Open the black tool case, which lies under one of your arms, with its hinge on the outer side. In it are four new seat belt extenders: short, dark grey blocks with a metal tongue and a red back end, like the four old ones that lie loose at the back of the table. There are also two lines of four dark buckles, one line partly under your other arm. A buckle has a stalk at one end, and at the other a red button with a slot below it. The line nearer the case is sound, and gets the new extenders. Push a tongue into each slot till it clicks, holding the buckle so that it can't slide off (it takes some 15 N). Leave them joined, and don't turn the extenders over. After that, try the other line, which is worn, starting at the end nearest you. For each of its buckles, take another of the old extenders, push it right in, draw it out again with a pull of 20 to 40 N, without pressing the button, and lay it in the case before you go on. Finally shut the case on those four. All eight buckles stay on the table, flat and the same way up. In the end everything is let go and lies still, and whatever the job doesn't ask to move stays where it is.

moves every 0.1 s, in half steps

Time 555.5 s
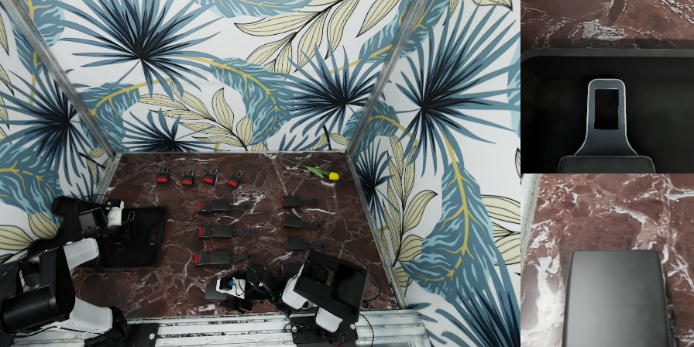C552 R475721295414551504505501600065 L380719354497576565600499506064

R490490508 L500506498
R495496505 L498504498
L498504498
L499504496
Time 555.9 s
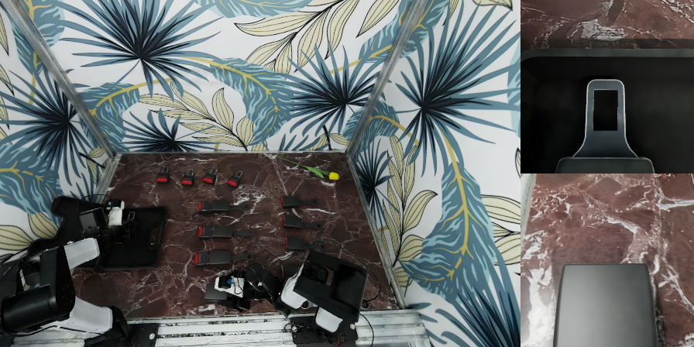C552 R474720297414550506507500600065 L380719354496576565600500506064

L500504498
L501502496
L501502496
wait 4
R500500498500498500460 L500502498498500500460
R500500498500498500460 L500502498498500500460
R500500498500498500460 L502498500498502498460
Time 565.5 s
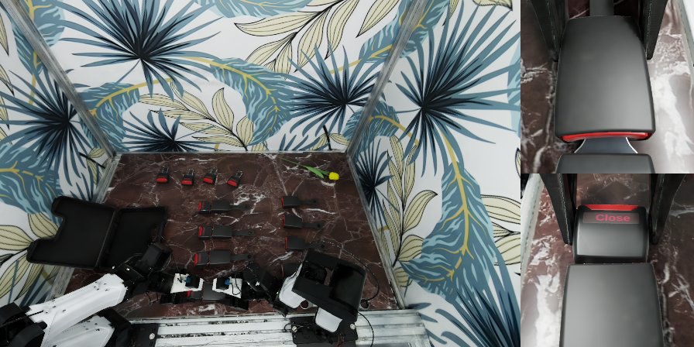C552 R472720295414550503504500600048 L453719295567574496494499400053

R494490507505488505490 L529468517513520480490
R496488516505496507490 L529468525512512482490
R491486514503506507490 L526470522510500484490
R495492505503508503490 L505486513505492495490
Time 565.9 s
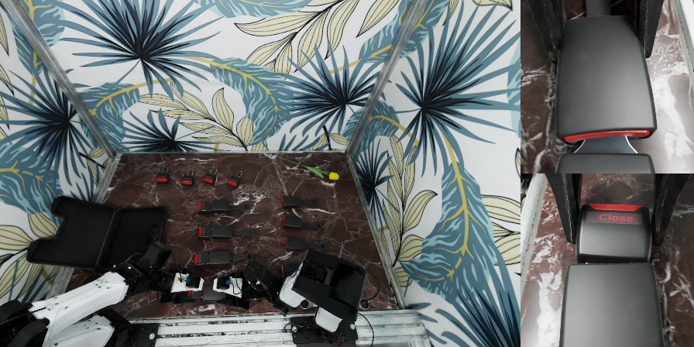C552 R473720295413550502503501600048 L454719296567574495493500400053

R503500505502506500490 L487504511505488507490
R516512504499506496490 L486514509501490515490
R527522500496506491490 L485526503498490520490
R525520499495506493490 L487522501498492516490
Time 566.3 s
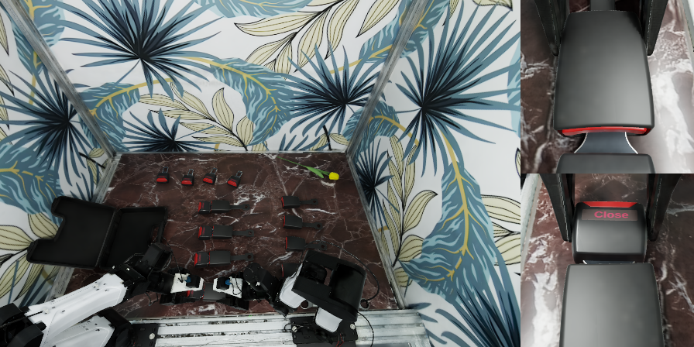C552 R473720296414550504504500600048 L453719296566575496495499400053

R521518497497504493490 L487522503499492514490
R515512497497502495490 L497514505502496509490
R511508498498502498490 L505506507503498505490
R506504499 L510502508504498501490
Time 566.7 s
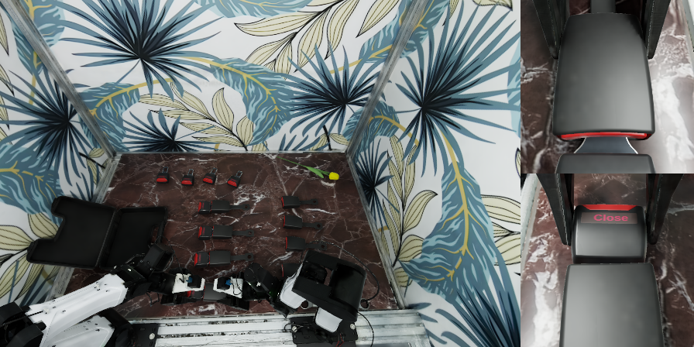C552 R473720296414550504505500600048 L454719296565576496496499400053

R504500499500500500490 L514498509504500499490
R500498500 L516496510505500497490
R502496500 L518494510507502497490
L518494512507502495490
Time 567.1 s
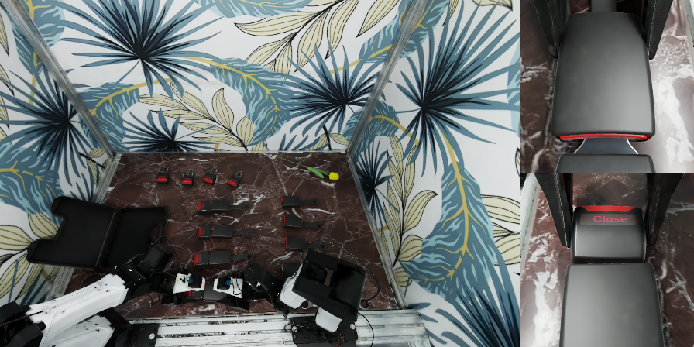C552 R473720296414550504505500600048 L454720296565576497496499400053

L518494512507502495490
R502498502 L512496511507500497490
R504500501 L506500510504500499490
R504500501 L502504509503498503490
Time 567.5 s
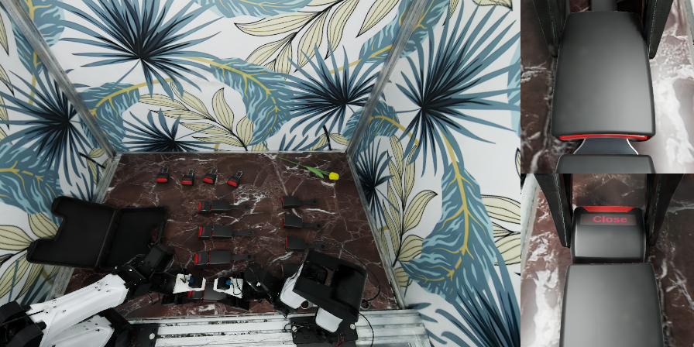C552 R473720296414550504505500600048 L455720296565576497497498400053

R506500501 L500506508
R504500499 L500506508
R504500499 L500506508
R506500501 L500506508
R506500499 L500506508
R504500499 L500504508
L500504508
L499504506
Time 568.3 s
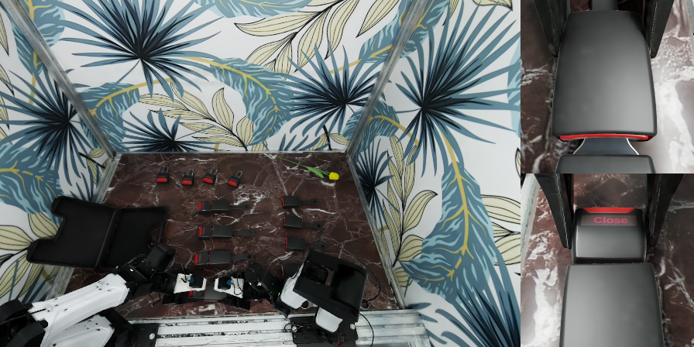C552 R474720296414550504505500600048 L455720296565576497496499400053

L499504506
L497502505
L497502505
L497502503
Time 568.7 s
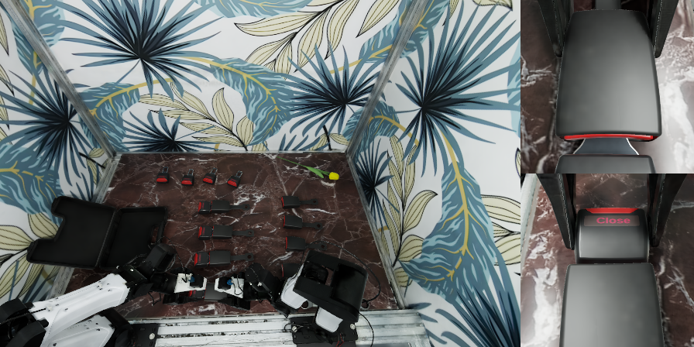C552 R474720296414550504505500600048 L455720296565576498497500400053

L496502501
L496502501
L496502499
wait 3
R500500500500502500519 L498502500500500502514
R500500500500502500519 L498502500500500502512
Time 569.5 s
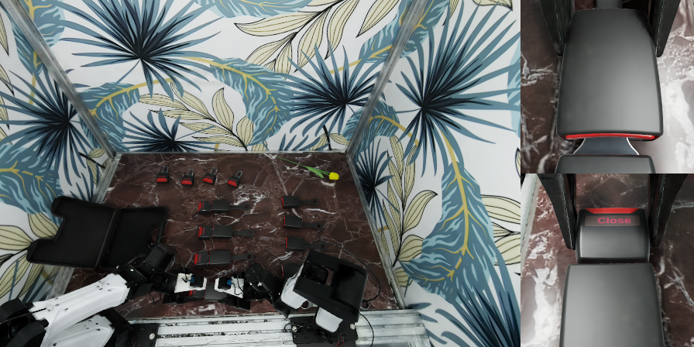C552 R474720296414550504505500600057 L455720297564577499497501400058

R502500502500502500517 L498500500500500502511
R499500504 L503498497
L505496495
L505494495
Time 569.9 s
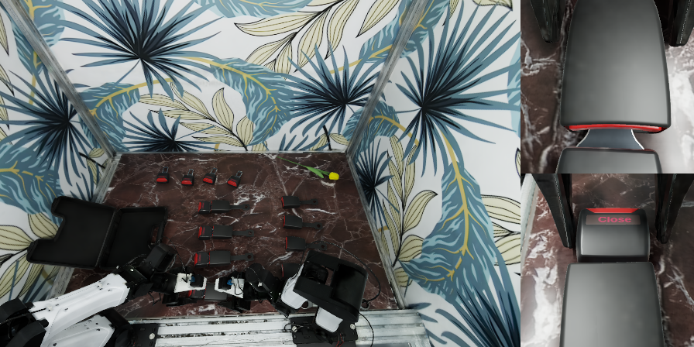C552 R474720296414550505505500600065 L454721297562578499498501400064

R512470503 L497460497
R524440501 L486428497
R549420503499500496500 L488400516501498494500
R569434501495498485500 L490396528500494492500
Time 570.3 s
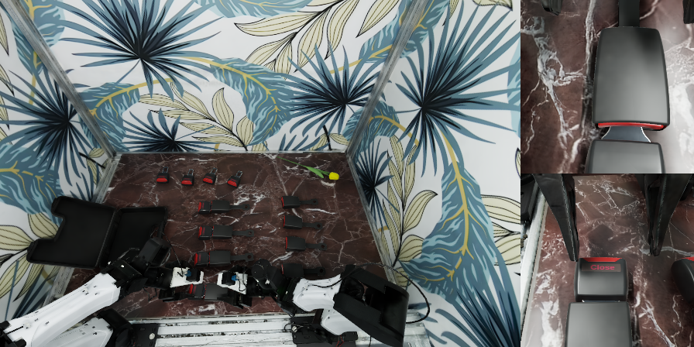C552 R477704298410542509508495600065 L453710301564577504501504400064

R588482501491494469500 L497430540495488495508
R593512496486490460500 L505460550495484495508
R595526495485488458500 L515476563495480493505
R568530480483486465500 L514484548498484491500
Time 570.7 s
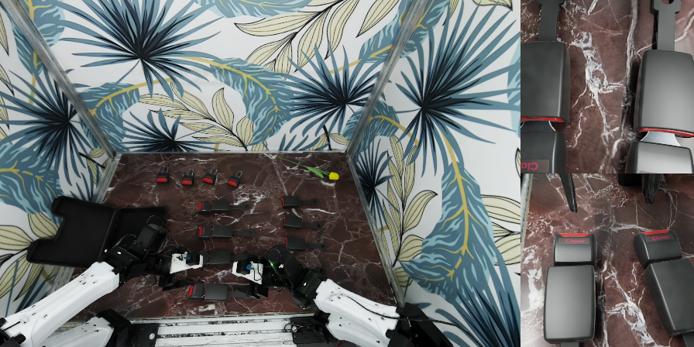C552 R489700303415551513512494599065 L453704308564577507509501400072

R568524480486482470500 L520480566505480489500
R573518484488482471500 L523480581509476486500
R587508497490484473500 L527480600511470486500
R587500495493482476500 L526480610513466487500
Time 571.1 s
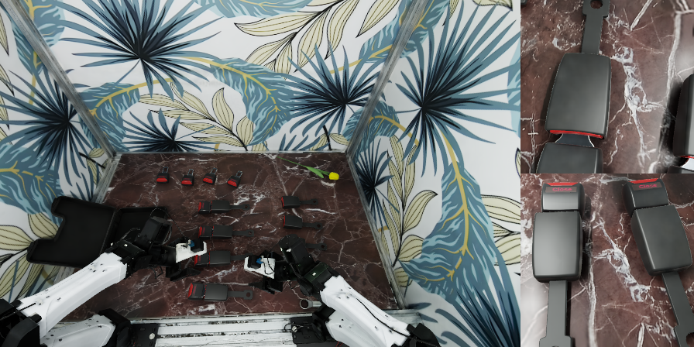C552 R501701307422562512511495599065 L456704317565575513520499402072

R586504484491478475500 L527476617515464487500
R585506478489476477500 L526476621518464486500
R558504470487478485500 L519478597517472489500
R556502471489478487500 L517478596517470489500
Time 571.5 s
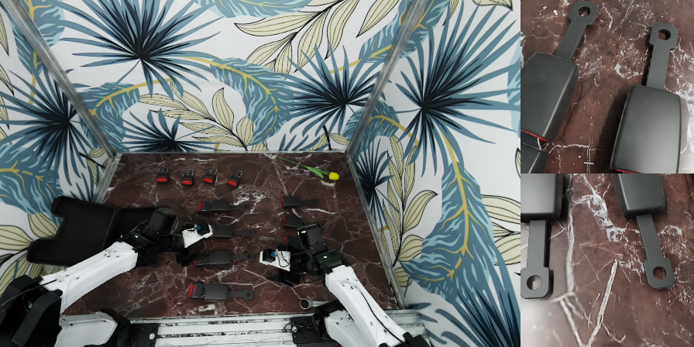C552 R514702310430571510509495599065 L459704330565572525534501406072

R559500474489478487500 L518476600517470489500
R572494488491482486500 L522478614517466487500
R553490483492482490500 L516478594515472489500
R550498478490480490500 L518476594517472489500
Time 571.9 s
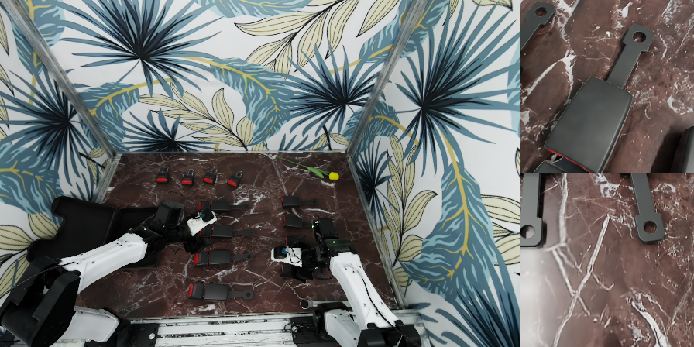C552 R525702313435576508505494600065 L462704342563569535547502412072

R558504480490482488500 L518474600517470489500
R574508490489486483500 L522476614517466487500
R556504486490488488500 L514478591515472489500
R551510485490484488500 L514476591515472489500
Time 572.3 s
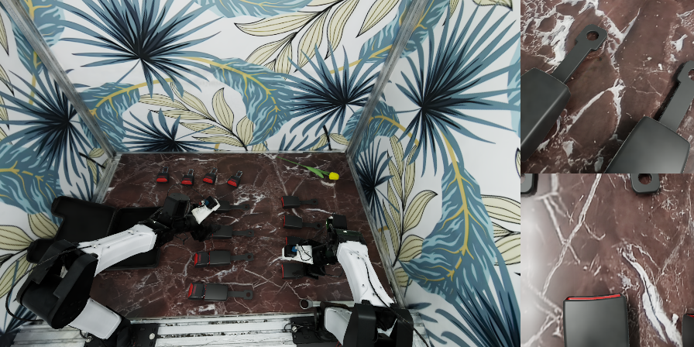C552 R535704315442581507503494600065 L464704354560566545558502419072

R553520483488486489500 L517476596517470489500
R566528490489488487500 L522476612517466489500
R550520489490490492500 L518478586514472491500
R522506484491488496500 L518478584515472489500
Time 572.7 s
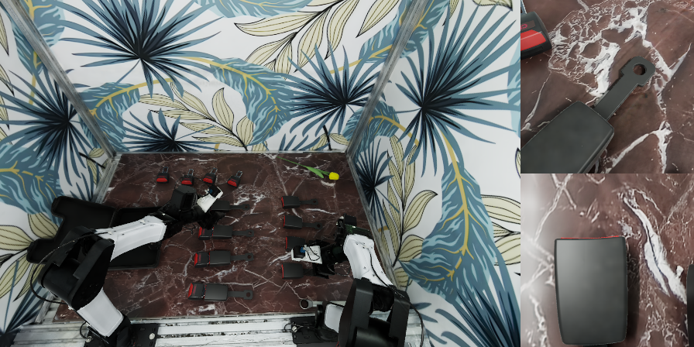C552 R545709316447585504501495600065 L466704366555563554569503427072

R502494482492488500500 L519476590515470489500
R496490483491492502500 L523480606517468489500
R494490482491494504500 L518480584514474491500
R494490482489496504500 L517486582514472491500
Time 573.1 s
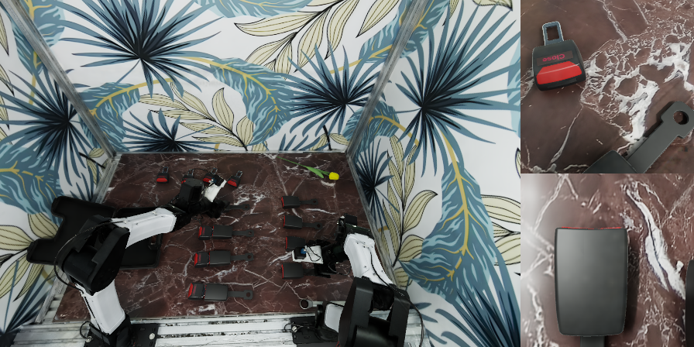C552 R545709316449586504497494600065 L469704378550560563577502437072

R492492482488498506500 L518490586515470489500
R492496480488498506500 L522494595515468489500
R494498482491500504500 L515492571514476491500
R494498488493500503500 L509496559512478492500
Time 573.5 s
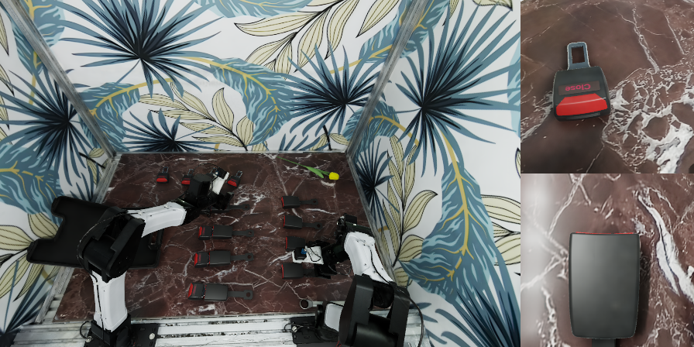C552 R545708314447585500496498600065 L471706388543557569584501446072

R497498495 L509496553514482493500
L512498556514482493500
L512502548512484494500
L511498541512486494500
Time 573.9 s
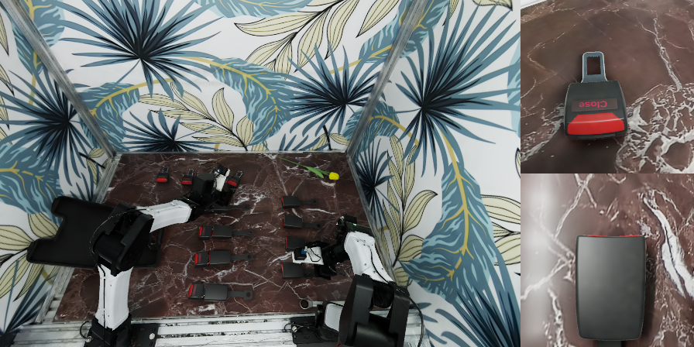C552 R545708314447585498496499600065 L472709394539556573588500453072

L510492537512488494500
L509492535512490494500
L509494533511490496500
L509496533511492496500
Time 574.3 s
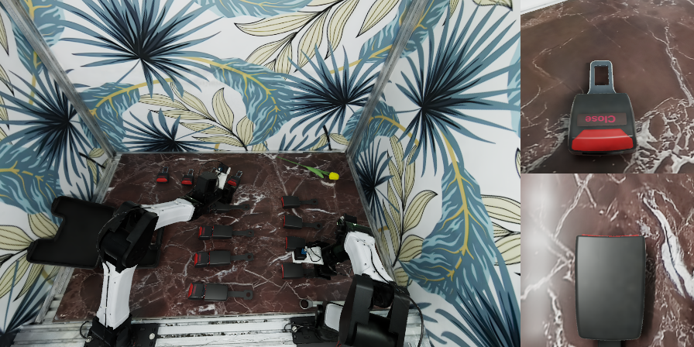C552 R545708314447585498496499600065 L473710397537555575590500456072

L509496531511492496500
L508492526511494496500
L506490520511494496500
L507486516509496496500
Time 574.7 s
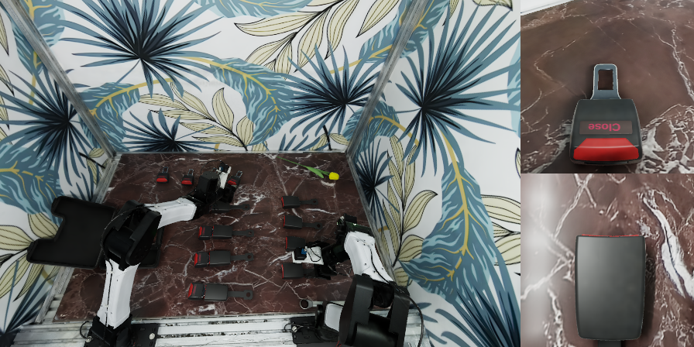C552 R545708314447585498496499600065 L473711399536554576591500457072

L507486516509496496500
L507488514509496498500
L507488514509496498500
L506490512509498498500
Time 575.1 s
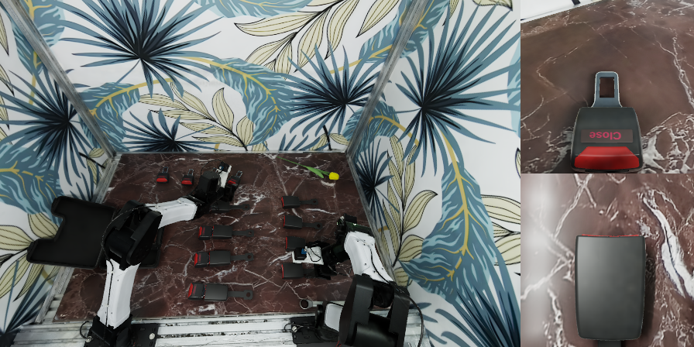C552 R545708314447585498496499600065 L474710400535552577591500458072

L505494507506498499500
L501496506
hold
hold
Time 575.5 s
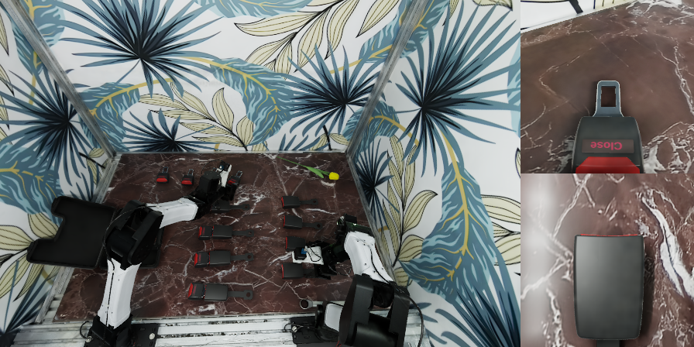C552 R545708314447585499496499600065 L474709401535550579591500459072

hold
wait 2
R496516501501500515500 L503512505
R491532502502502529500 L508522512498502500500
R482544500502502529500 L513534523
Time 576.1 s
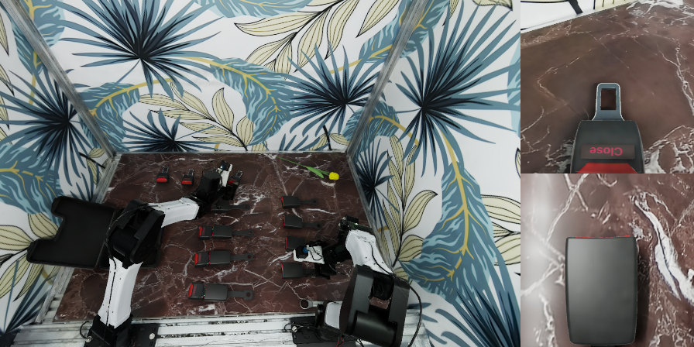C552 R544711315441581499499501600065 L475711403535550579591500460072

R473546494504498519500 L514538528
R472536498506496510500 L514534528
R480524500507498506500 L509520516
R482522498 L505512513
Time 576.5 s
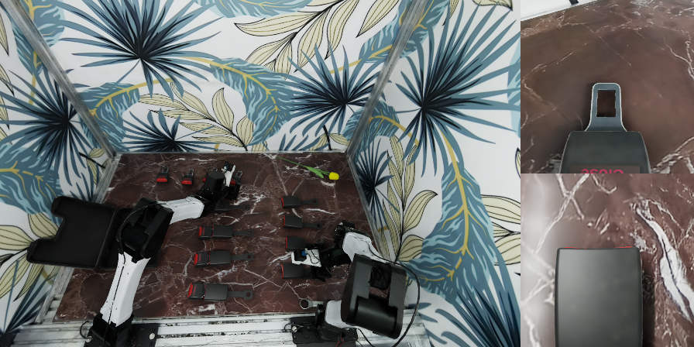C552 R542716315437577501499498600065 L477716407535551579591500460072

R481522492 L505510513
R480520489498500502500 L505510515
R482520488 L503516513
R484518488 L502518511
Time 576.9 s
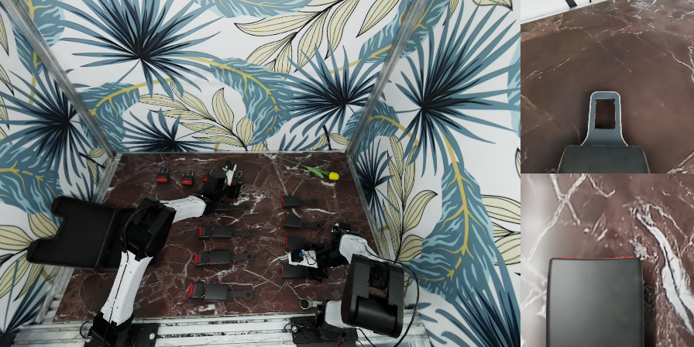C552 R539718315436577501498497600065 L478718409535550579591500460072

R485520486495500503500 L501516513
R483520486 L501516513
R487516487 L500514508
R490512488 L497512503
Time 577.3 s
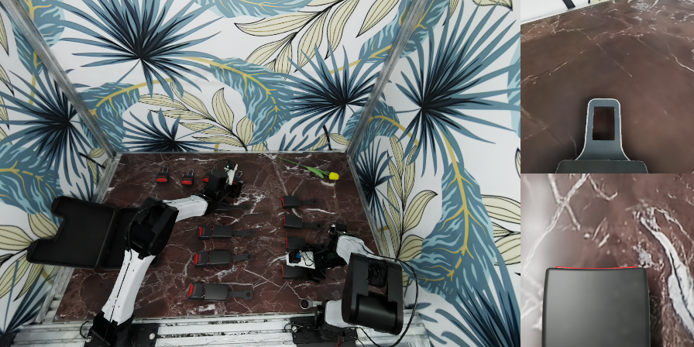C552 R538720315436577501498497600065 L479719411535550579591500460072

R494508488 L494508501
R495508487 L494506499
R495508487 L494506499
R495508487 L494506499
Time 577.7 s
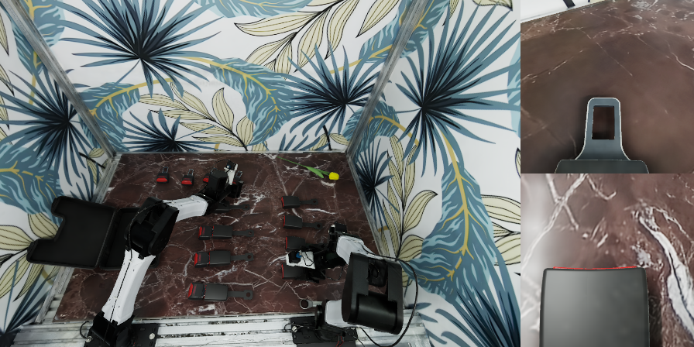C552 R538720315436577501499498600065 L479719411535550579591500460072

R495506487 L496506499
R496502491 L498506498
R497500495 L500504498
hold
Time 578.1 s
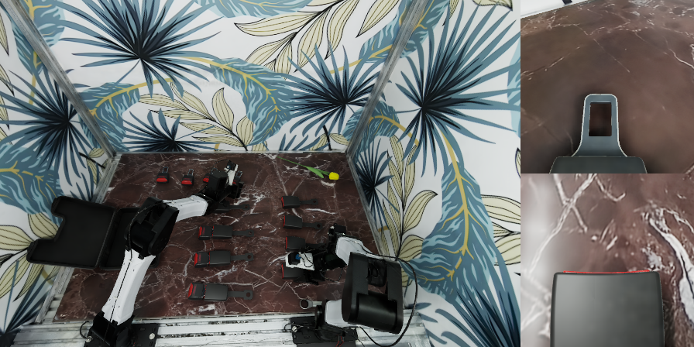C552 R537721314435576500498499600065 L479720410536551579591500459072

hold
hold
hold
hold
R500500498500500500460 L498500502502500500460
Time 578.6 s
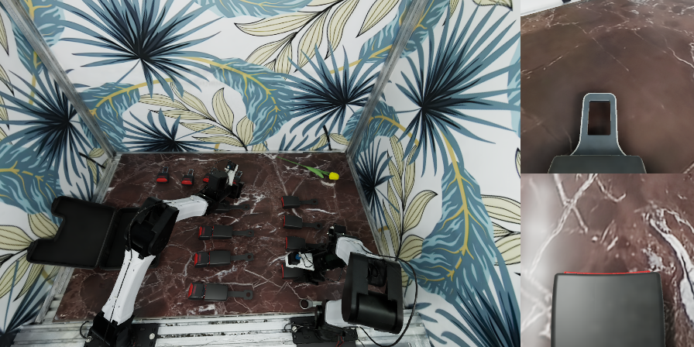C552 R537721314435576500498499600057 L479720410536551578591500459063

R500500498500500500460 L498500500502500500460
R500500500500500498460 L500500500500500500460
R500500500500500498460 L498500500502500500460
R502500500500500498460 L498500500502500500460
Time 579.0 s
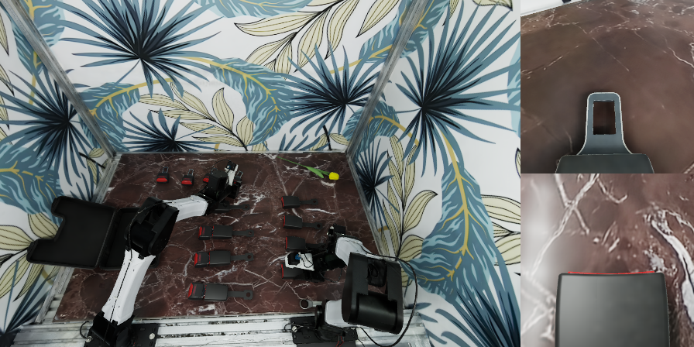C552 R537721313435576499498499600049 L479720410536551578591500459053

L498500500500500500460
L498476500
L498454500
L502426490500508500490
L504398480500518500490
L505384477502522500490
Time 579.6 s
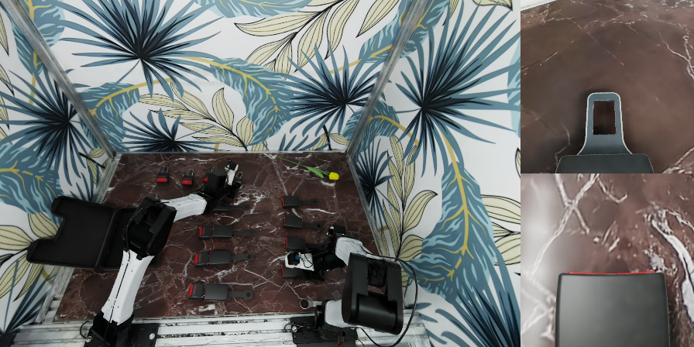C552 R537721313436576500498499600049 L479718409538554575589500455053

L514390456507526497490
L520412431507528495490
L525442407505530497490
L524450432507524497490
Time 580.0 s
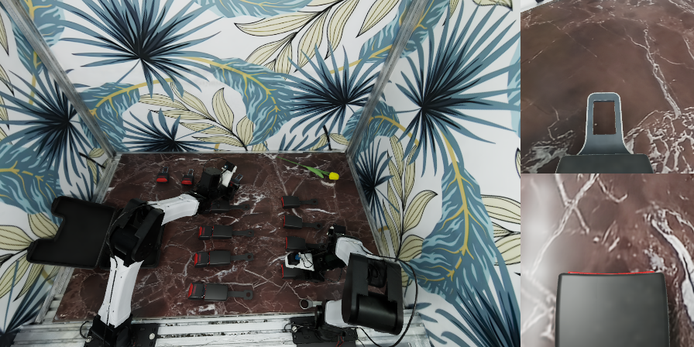C552 R537721313436577500498499600049 L478713399545557569584500446053

L535442434512524494490
L542430430514526491490
L542426413514530491490
L539424435517524489490
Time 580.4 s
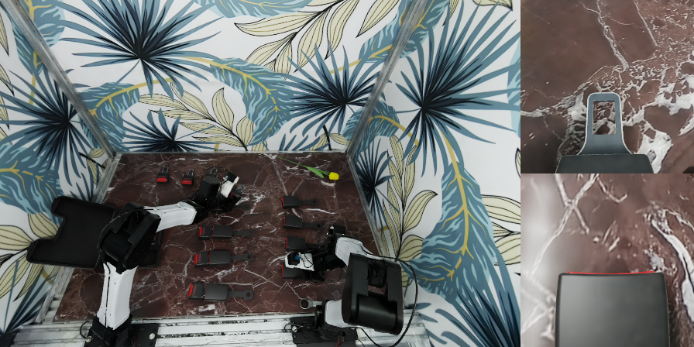C552 R537721313436577500498499600049 L481714387552559563578499437053

L539424437517524489490
L538430433517526489490
L538436414512528490490
L536436432512524490490
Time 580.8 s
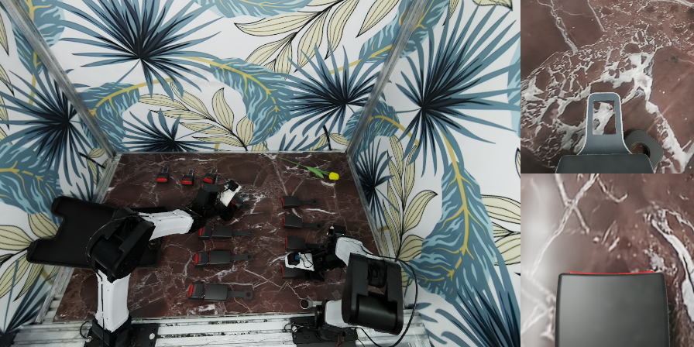C552 R537721313436577500498499600049 L484712376558558557570499429053

L538436433513524489490
L537438428515526489490
L534444411512528490490
L532444429512524490490
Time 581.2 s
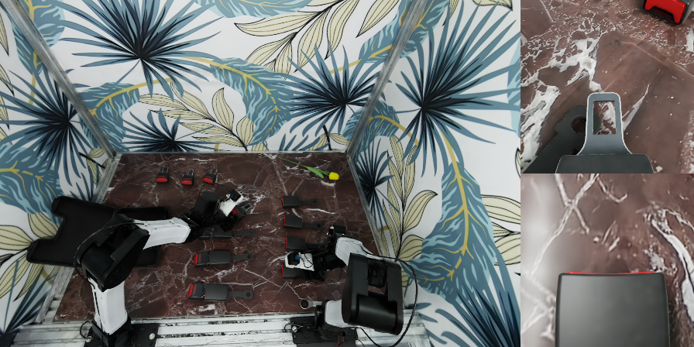C552 R537721313436577500498499600049 L487711365564558550562499422053

L534442430512524490490
L533444425512524490490
L533448409510528490490
L531450427510524490490
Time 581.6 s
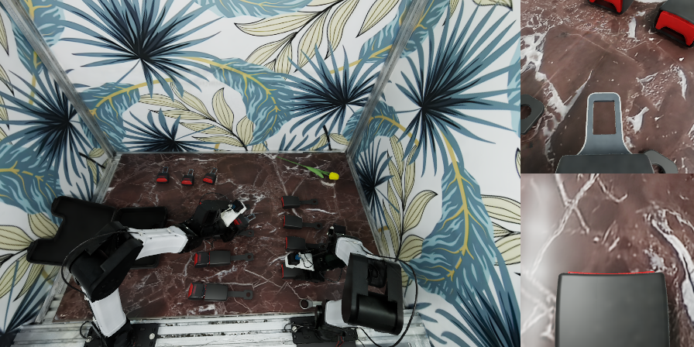C552 R537721313436577500498499600049 L490710353569557543554499416053

L530450429510524490490
L529452425510524490490
L531454409508528490490
L529454425508524490490
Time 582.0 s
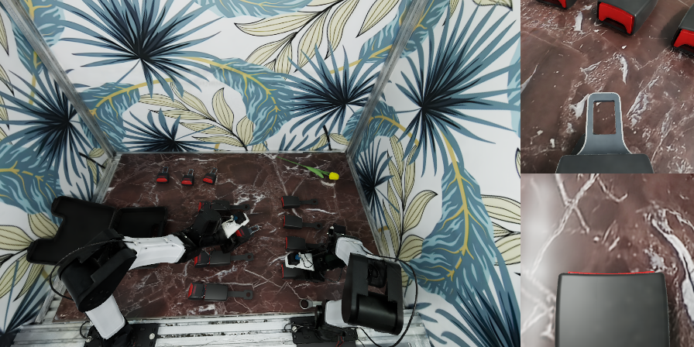C552 R537721313436577500498499600049 L492709342574557536544499410053

L529454427508524490490
L528456422508524490490
L529458406508528492490
L525460424507524489490
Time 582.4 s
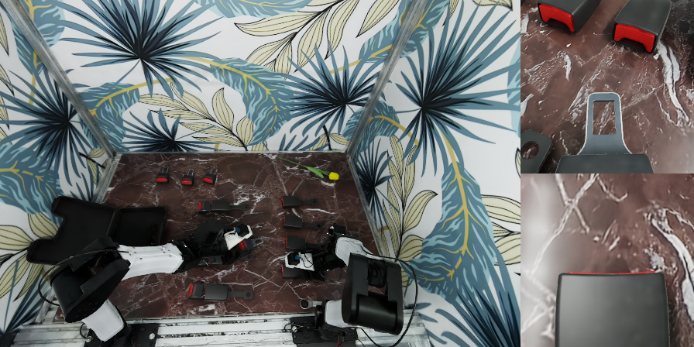C552 R537721313436577499498499600049 L496708330577557528534499406053

L525464426507524489490
L524470421506526491490
L527472406506530491490
L525466426506524491490
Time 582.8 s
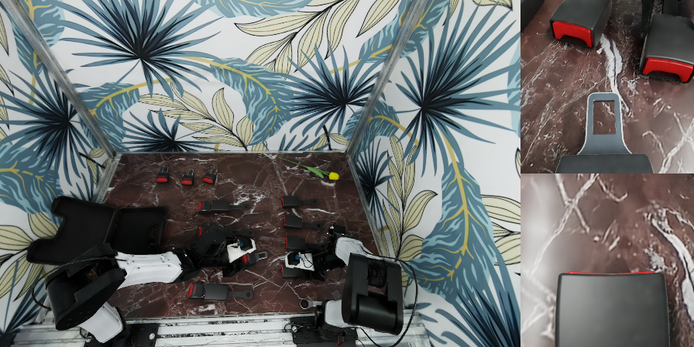C552 R537721313436577499498499600049 L499709319580557518523499403053

L526492446505528489490
L526514465504530491490
L528532467504534491490
L529536472503528495490
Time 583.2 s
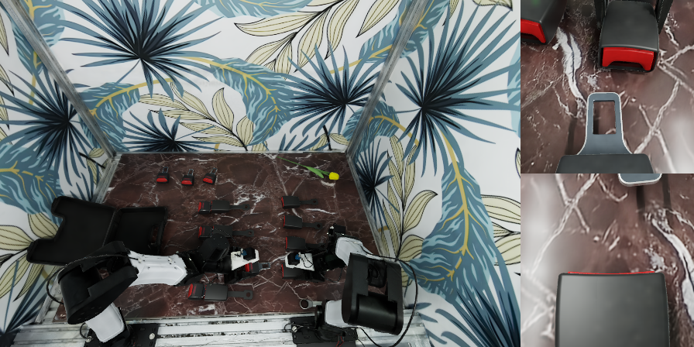C552 R537721313436577499498499600049 L501716314581558508511498401053

L533518481504520491490
L539498492507514487490
L538482496507512485490
L535482491505510487490
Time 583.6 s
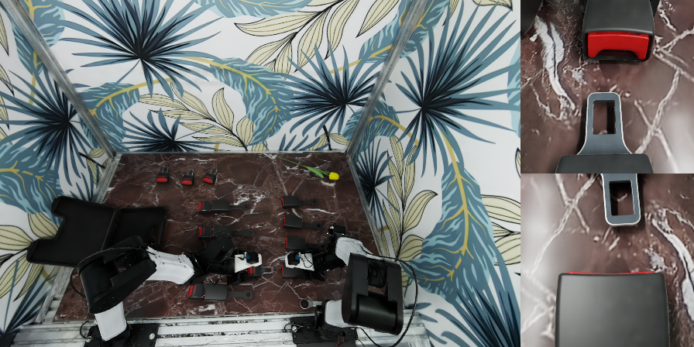C552 R537721313436577499498499600049 L504720314582557505507499400053

L529488488504508491490
L529490488504508493490
L527494488502506492490
L521494490501504494490
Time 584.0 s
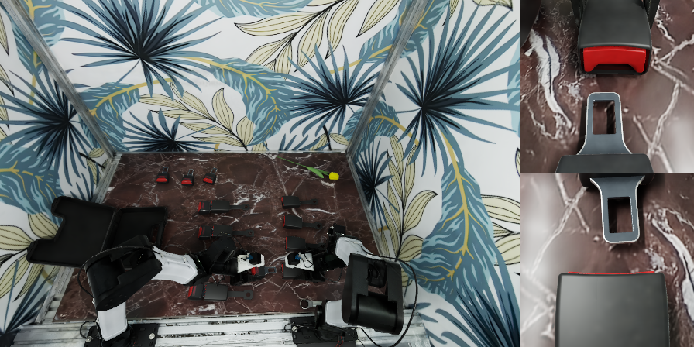C552 R537721313436577499498499600049 L506720313584554505505501400053

L519498490
L521500488
L519502490
L513502489
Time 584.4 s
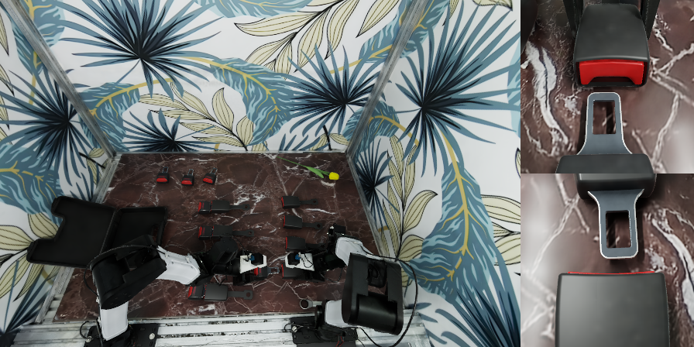C552 R537721313436577499498499600049 L509720313585553504504502400053

L506502491
L504502491
L504502491
L504502491
L504502491
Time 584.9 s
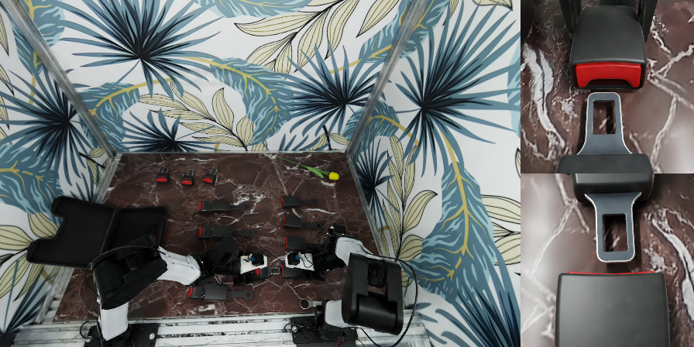C552 R537721313436577499498499600049 L509720313585552504504502400053

L503502495
hold
hold
hold
